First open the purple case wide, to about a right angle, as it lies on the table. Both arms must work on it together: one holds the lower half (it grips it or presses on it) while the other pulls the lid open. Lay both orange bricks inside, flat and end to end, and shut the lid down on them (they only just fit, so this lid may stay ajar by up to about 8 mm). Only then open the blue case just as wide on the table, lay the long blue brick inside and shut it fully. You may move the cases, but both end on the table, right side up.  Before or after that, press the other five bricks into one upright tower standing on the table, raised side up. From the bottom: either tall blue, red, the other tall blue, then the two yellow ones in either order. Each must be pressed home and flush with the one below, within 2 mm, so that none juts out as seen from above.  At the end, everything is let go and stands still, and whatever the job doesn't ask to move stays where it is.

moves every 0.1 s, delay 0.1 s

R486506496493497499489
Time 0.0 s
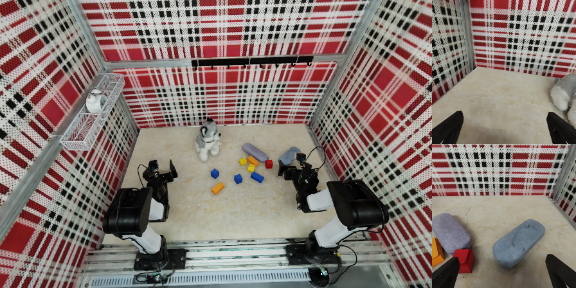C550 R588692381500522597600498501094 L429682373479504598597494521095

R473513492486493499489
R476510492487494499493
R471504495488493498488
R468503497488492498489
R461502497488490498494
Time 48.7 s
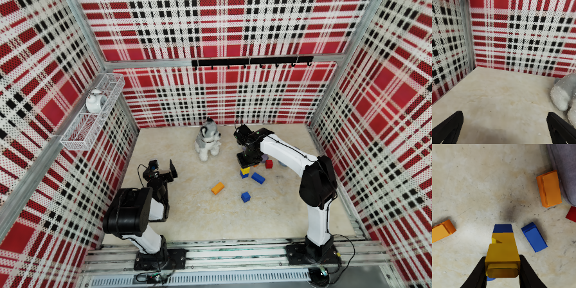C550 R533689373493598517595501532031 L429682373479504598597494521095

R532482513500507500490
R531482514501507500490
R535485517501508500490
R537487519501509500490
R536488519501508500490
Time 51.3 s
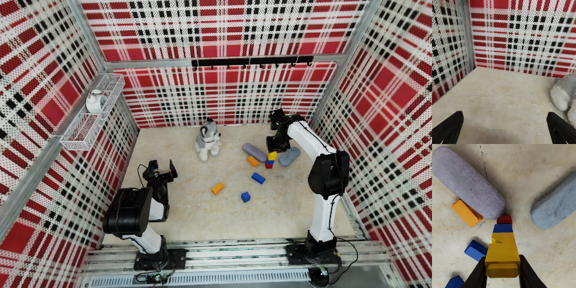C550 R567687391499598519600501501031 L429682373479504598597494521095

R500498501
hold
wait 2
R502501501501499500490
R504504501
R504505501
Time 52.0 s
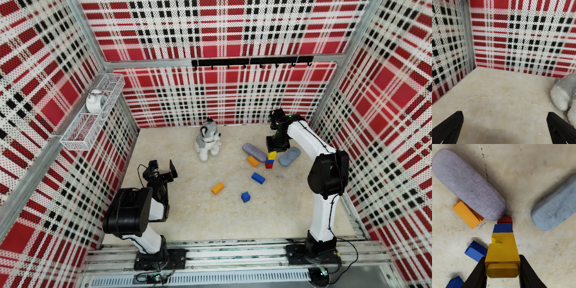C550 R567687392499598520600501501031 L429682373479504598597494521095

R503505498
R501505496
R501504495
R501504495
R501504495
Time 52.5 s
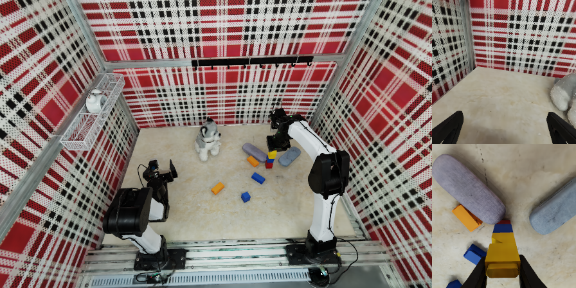C550 R568687393499598521600501502031 L429682373479504598597494521095

R500503495
R500499497
R500500497
R500499498
R500499498
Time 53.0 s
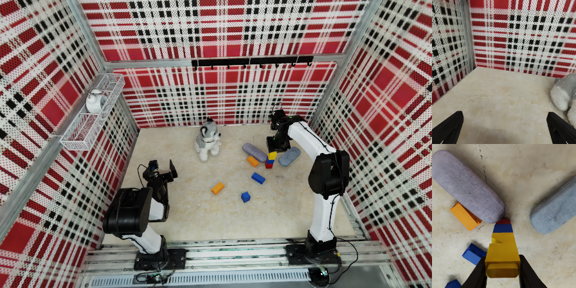C550 R568688392499598520600501502031 L429682373479504598597494521095

R500500498
R500500498
R500500498
R501499498
R501500498
R501500498
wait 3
R500494499
R500488499
R500490500
R499494504503500500490
R498497508504500500490
R499499507504500500490
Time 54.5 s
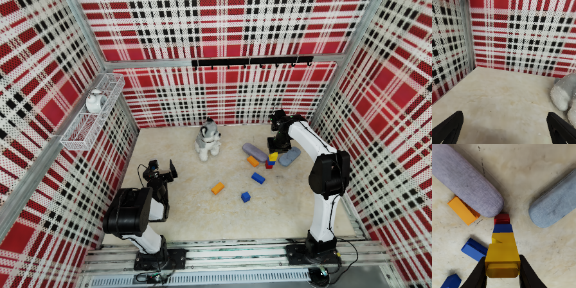C550 R568688390499599517600500502031 L429682373479504598597494521095

R499500507504500501490
R499500507504500501490
R498499507503500501490
R498499507503500500490
R498499507503500500490
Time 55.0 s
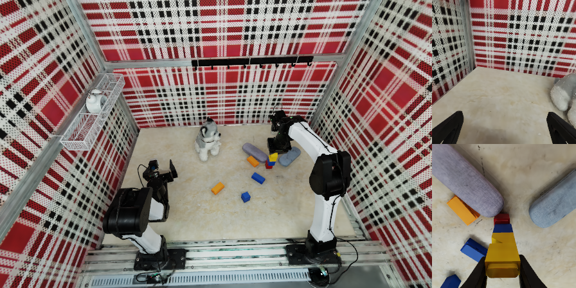C550 R568688390499598517600500502031 L429682373479504598597494521095

R499499507503500500490
R499499508503500501490
R499499507
R498499506
R499500504
R499500502
hold
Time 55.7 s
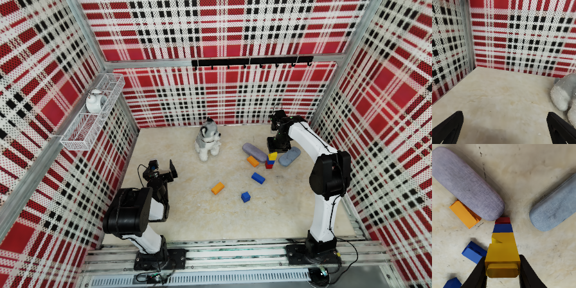C550 R568688391499598520600501502031 L429682373479504598597494521095

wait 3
R500502500
R500504500
R500505500
R500507500
R501513495496500499490
R502520490493500498490
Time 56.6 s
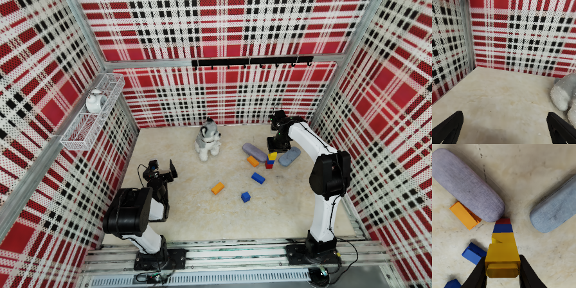C550 R568688392499598521600501502031 L429682373479504598597494521095

R503528485489500498490
R504536479485500497490
R505547470479500496490
R507559461473500495490
R507558463474500495490
R507557463474500495490
R504541475482500497490
R503526486490500498490
R501515494495500499490
R500502501500500500490
R500498500
R500493500
R505491500
R509489500
R508493499
R506497498
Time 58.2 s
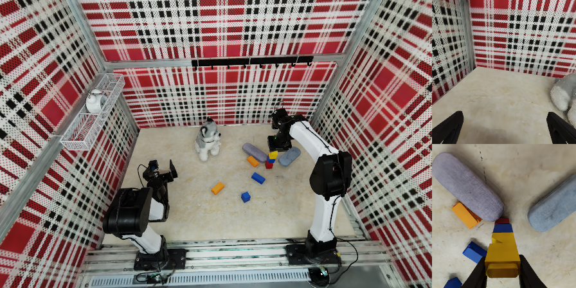C550 R569686392499598521600501502031 L429682373479504598597494521095

R502498499
R500498500
R500498500
R500497500
hold
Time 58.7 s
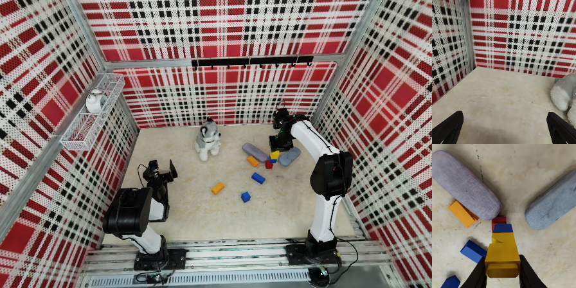C550 R570685392499598520600501502031 L429682373479504598597494521095

hold
R501502500
R501503500
R501503500
R500502501
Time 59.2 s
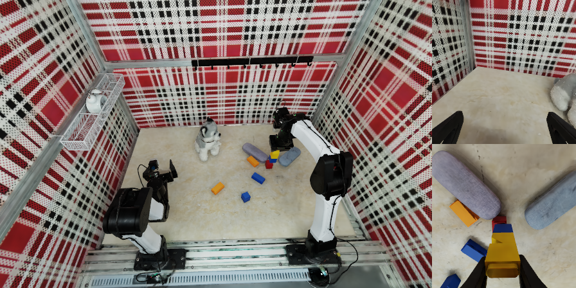C550 R570684392499598520600501502031 L429682373479504598597494521095

hold
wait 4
R498501500
R496503500
R494505500
R493507501
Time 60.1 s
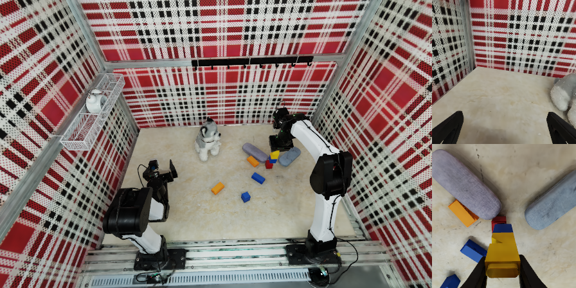C550 R570685392499598520600501502031 L429682373479504598597494521095

R492509500
R492510499
R493510498
R495509497
R497508497
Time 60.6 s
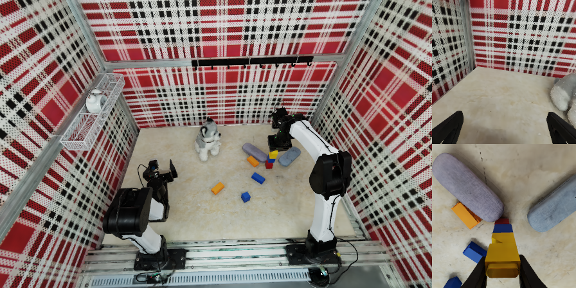C550 R568685392498598521600501502031 L429682373479504598597494521095

R497508497
R497508497
R497507497
R498504499
hold
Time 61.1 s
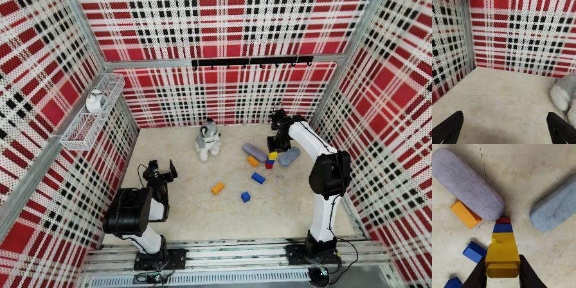C550 R568687392498598520600501502031 L429682373479504598597494521095

hold
hold
hold
hold
R503500500500501500490
R505500500
R504500500
R504500500
R503499500
R503499500
R503499500
R502499500
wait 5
R501497500
R501494500
R501497500
R501499500
hold
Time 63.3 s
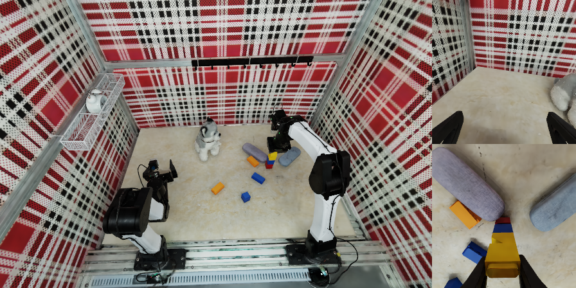C550 R568688392498598519600501501031 L429682373479504598597494521095

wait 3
R500501500
R500502500
R500504500
R500505500
R501512495497500499490
R502520490493500498490
R503528484489500498490
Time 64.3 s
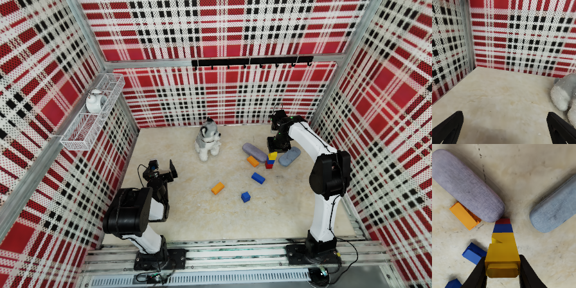C550 R568688392498598520600502501031 L429682373479504598597494521095

R504536479486500497490
R505547470480500496490
R506558461474500495490
R506557463474500495490
R506556463474500495490
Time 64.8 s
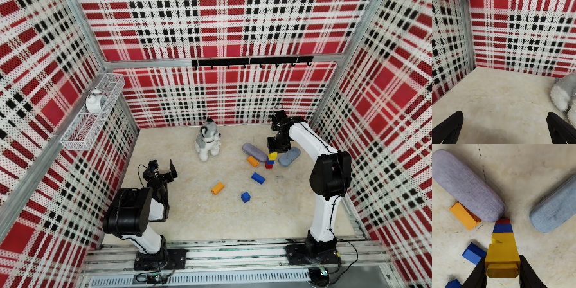C550 R568688392498598521600502501031 L429682373479504598597494521095

R504540476482500496490
R502527486489500498490
R501514494495500498490
R500501501501500499490
R500497500
R500493500
R505490500
R510488500
R509490500
R506493500
R502494500
R499493501
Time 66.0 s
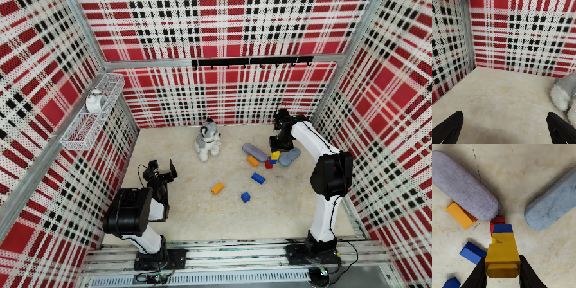C550 R571687392499598520600501499031 L429682373479504598597494521095

R499493501
R499493501
R500495501
R500497500
hold
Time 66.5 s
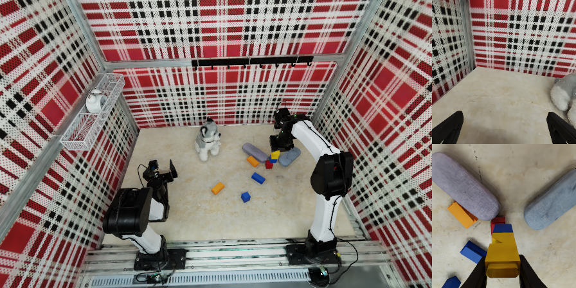C550 R571685392499598520600501500031 L429682373479504598597494521095

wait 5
R498501501
R495503501
R493504501500499501490
R491506501
R489508501
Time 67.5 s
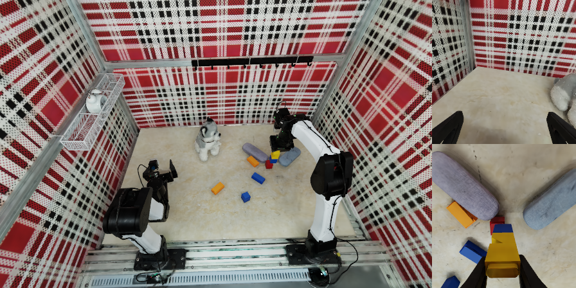C550 R571685392499598520600501501031 L429682373479504598597494521095

R489509501
R491509501
R494509500
R495509499
R496509499
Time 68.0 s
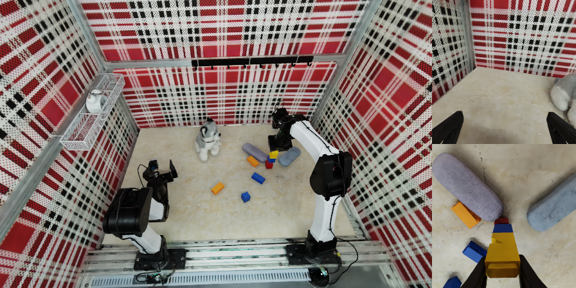C550 R569685392499598521600501502031 L429682373479504598597494521095

R496509499
R496509498
R497508498
R498506499
R499504500
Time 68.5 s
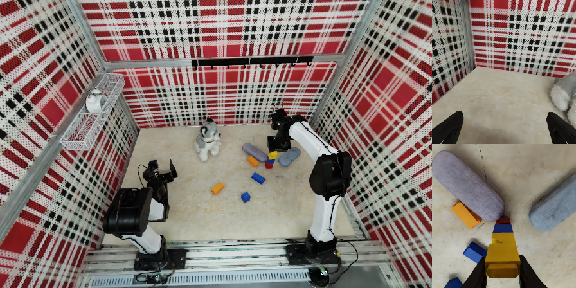C550 R568687392499598521600501501031 L429682373479504598597494521095

hold
hold
hold
hold
R500497499
R500495499
R500497499
R500500499
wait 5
R500501500
R501502500
R500504500
R500504500
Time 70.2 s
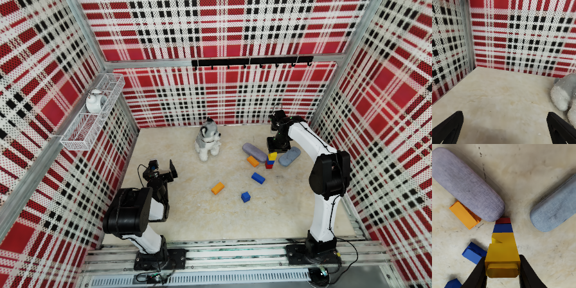C550 R568688392499598520600501501031 L429682373479504598597494521095

R501511496497500499490
R502518491494500498490
R503526486490500498490
R504534480486500497490
R505542472480500497490
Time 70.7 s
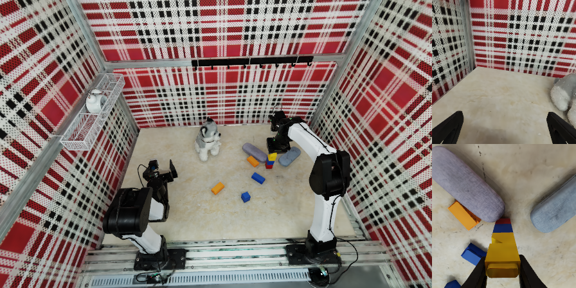C550 R568689392499598520600501501031 L429682373479504598597494521095

R507553463474500495490
R507552464475500495490
R507551464475500495490
R505537475483500497490
R503522487490500498490
R502509494496500499490
R500496502502500500490
R501492501
R501488501
R505485500
R509483501
R509485501
R506488501
R505489501
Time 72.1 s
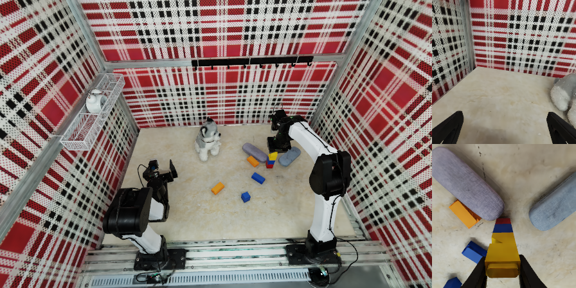C550 R568687391499598519600501501031 L429682373479504598597494521095

R504489502
R503489502
R503489503
R503491502
R502493501
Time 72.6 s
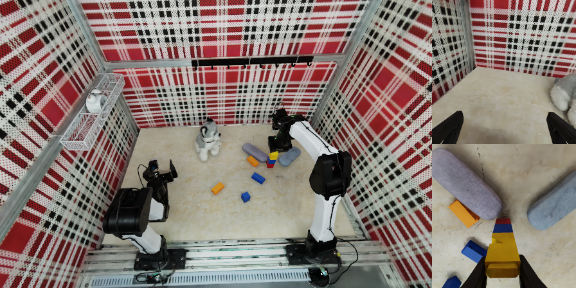C550 R569686391499598520600501501031 L429682373479504598597494521095

R501496500
R500496500
R500497500
R500498500
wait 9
R495487491500498500490
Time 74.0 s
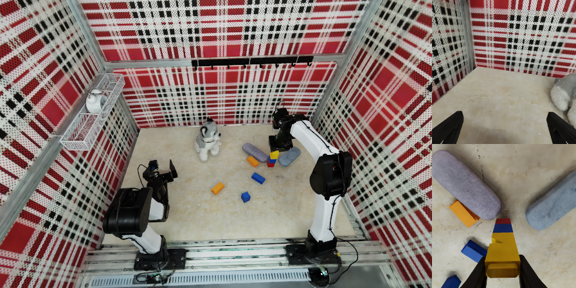C550 R569685392499598520600501502031 L429682373479504598597494521095

R490476482499497500490
R482470474499494500490
R474469469500492500490
R475478473500493500490
R474487470499493500490
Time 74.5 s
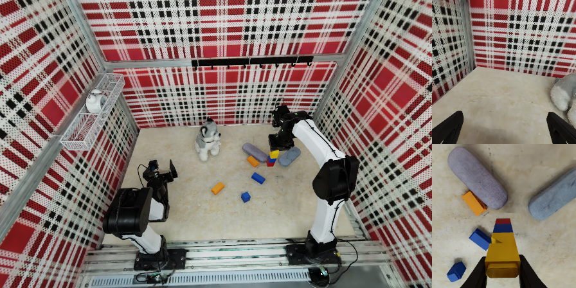C550 R564674384496597523600502509031 L429682373479504598597494521095

R475496468497493499490
R476502467496493498490
R473503465496493498490
R473503464497493498490
R475503464497494498490
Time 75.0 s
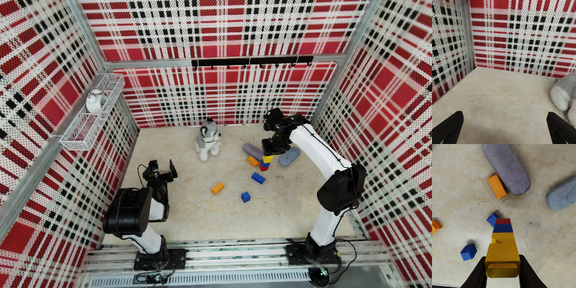C550 R554671374493597523598503519031 L429682373479504598597494521095

R474504464498493498490
R474506465498494498490
R474508465498494497490
R473509468499494497490
R476510472499494497490
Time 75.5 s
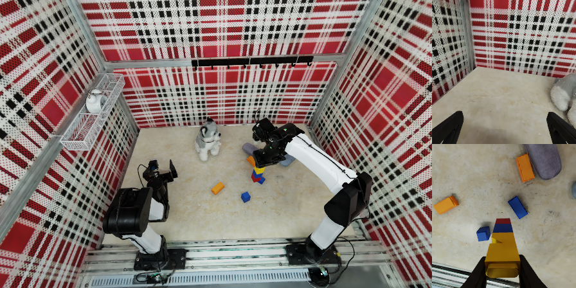C550 R543670359489597520595504531031 L429682373479504598597494521095

R480510477500496498490
R483509482500497498490
R489508489
R492509492500499497490
R494511493500499497490
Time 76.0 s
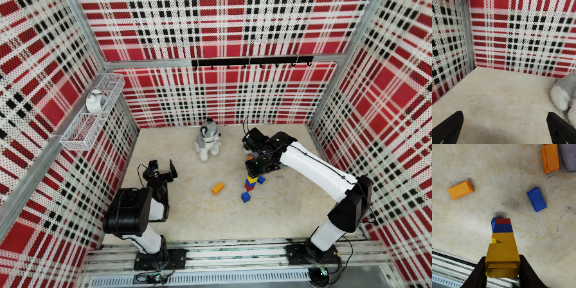C550 R535671349488598518592504539031 L429682373479504598597494521095

R495512492500499497490
R495512492500499497490
R496510493500499497490
R496509494501500497490
R496510494501500497490
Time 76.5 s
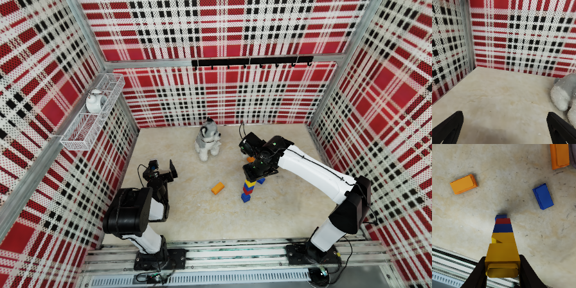C550 R533673346488598517591504542031 L429682373479504598597494521095

R496510495500500497490
R498509497500500497490
R499507500501500497490
R500507500500501497490
R500507500500501497490
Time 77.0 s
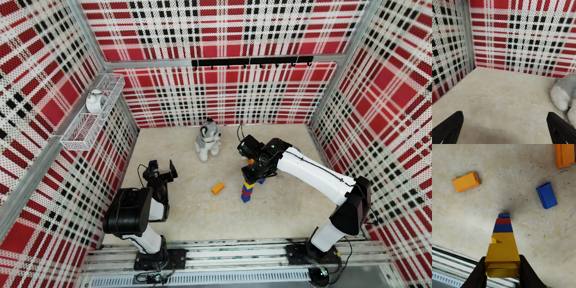C550 R531674345488598517590504542031 L429682373479504598597494521095

R501507500500501497490
R501507500500500497490
R501507500500500497490
R500506500
R500505501
R500504501
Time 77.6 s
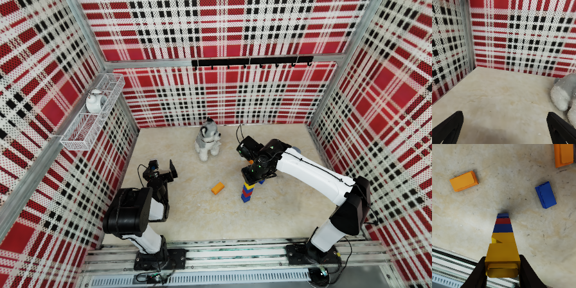C550 R532675344489598518591502542031 L429682373479504598597494521095

R500504501
R500504500
R500503500
R500503500
hold
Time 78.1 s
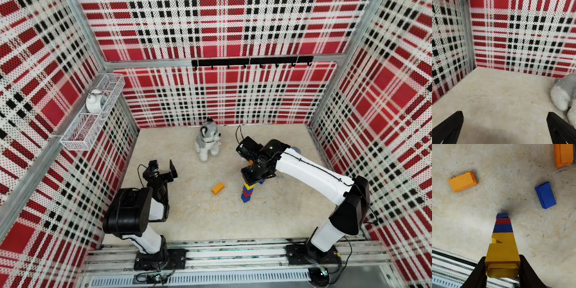C550 R532676344490598518591501542031 L429682373479504598597494521095

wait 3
R499503499
R498505499
R497507499
R497504500
R497502500
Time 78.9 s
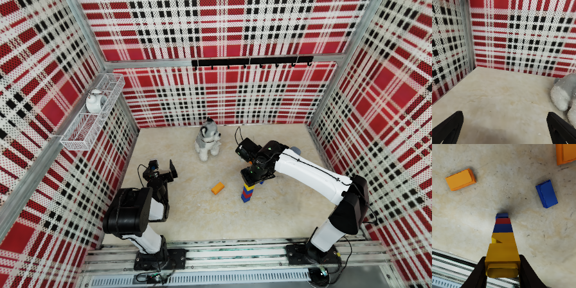C550 R532677344491598517591501542031 L429682373479504598597494521095

R498500500
hold
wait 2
R499501500
R500503500
R500504500
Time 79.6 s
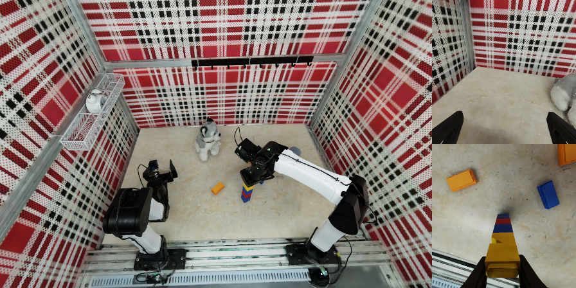C550 R531678344490598517591501542031 L429682373479504598597494521095

R500505500
R503510496497500497490
R507516492494500495490
R511524487491500492490
R515531483487500489490
R522540475482500485490
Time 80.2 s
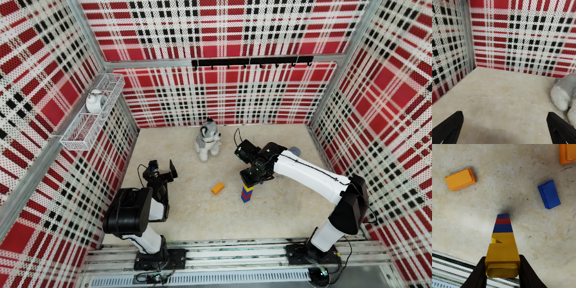C550 R531679344491598517591501542031 L429682373479504598597494521095

R528547468478500481490
R528546468478500481490
R527544469479500481490
R522536475482500485490
R518529479486500488490
R514523484489500490490
R511520488491500493490
R505508495496500497490
R499495502501500502490
R500491502
R501487501
R505484503
R508482505
R507485504
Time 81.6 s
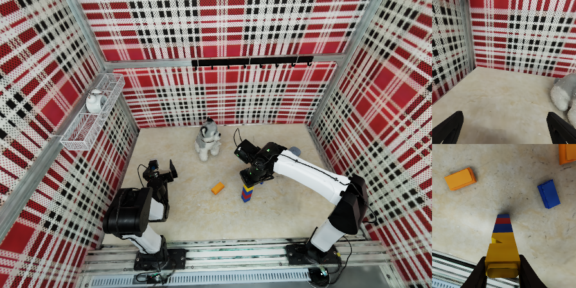C550 R531678344491598517591501543031 L429682373479504598597494521095

R506488502
R503490500
R501490500
R501490501
R501490501
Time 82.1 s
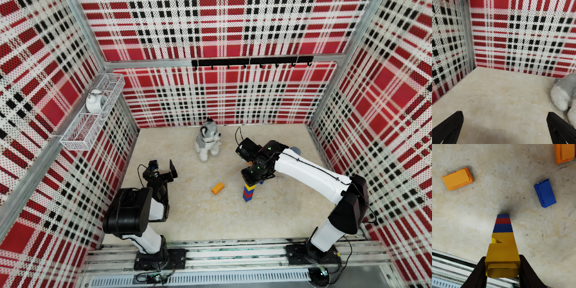C550 R533678345492598517591500542031 L429682373479504598597494521095

R500490501
R500492500
R500495499
R500497499
R500498499
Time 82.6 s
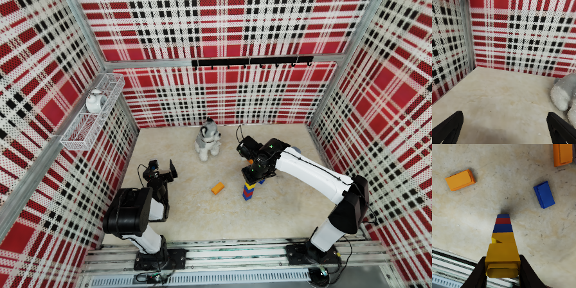C550 R533676345491598517590501543031 L429682373479504598597494521095

R500498500
hold
hold
hold
hold
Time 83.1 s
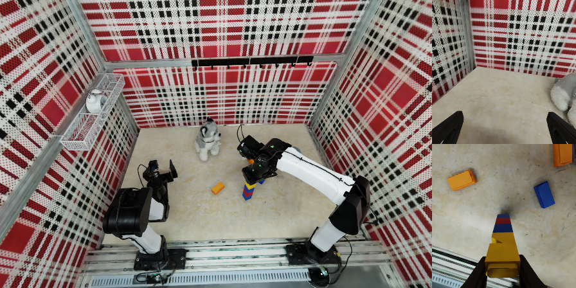C550 R533675345490598517590502543031 L429682373479504598597494521095

hold
R512493496501504500490
R525486491501507500490
R525487490500507499490
R534494486499509498490
R538504485497510497490
R536510487496509496490
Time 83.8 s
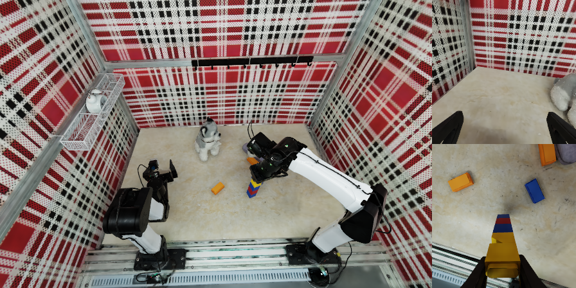C550 R540669343488597521593504537031 L429682373479504598597494521095

R538508486497510496490
R538508485498511497490
R538510485497511497490
R541509485497511497490
R541508485497511497490
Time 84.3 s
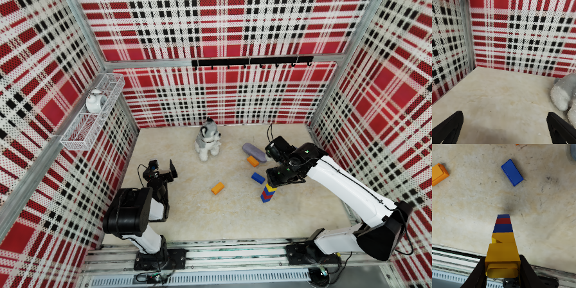C550 R555669338491597521597503525031 L429682373479504598597494521095

R540510484496510497490
R540510483496509497490
R541510482495508497490
R538510483495507497490
R539510482495507498490
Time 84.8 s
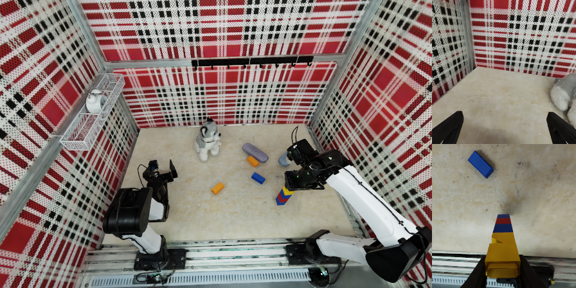C550 R572669334495597522600503508031 L429682373479504598597494521095

R539511482495507498490
R537511483495506499490
R536510484495505499490
R536510485495505500490
R534511486495504500490
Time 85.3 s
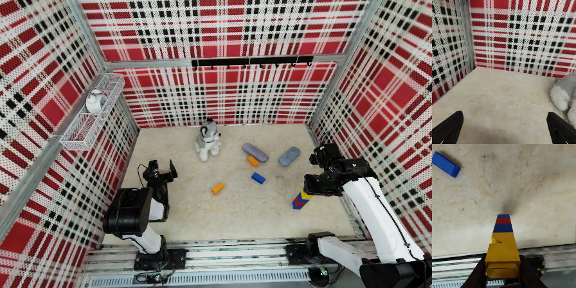C550 R589670330500597523600502492031 L429682373479504598597494521095

R534510486495504500490
R534509486496503501490
R533509486496503501490
R533509487496504501490
R533509488497504502490
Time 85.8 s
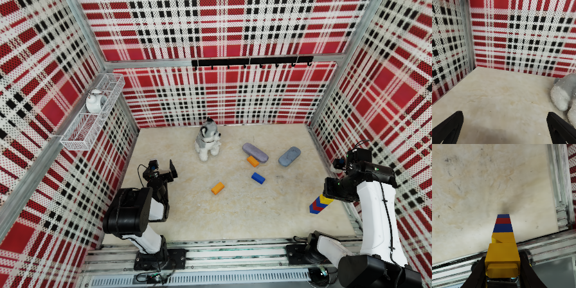C550 R607671325505597522597500476031 L429682373479504598597494521095

R531510490497504502490
R531510492498503502490
R528508495499502502490
R526507497500502502490
R522506499500502501490
